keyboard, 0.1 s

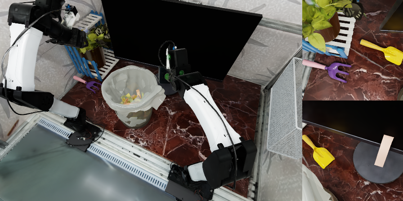R 66 517 506, -19 60 77, 98 14 14, 50. L -316 431 602, 14 80 59, 97 1 -24, 69. Camera 811, 0 82 57, 100 0 0

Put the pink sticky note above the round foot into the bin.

R> d9 f9 w5 i2 e1 j2
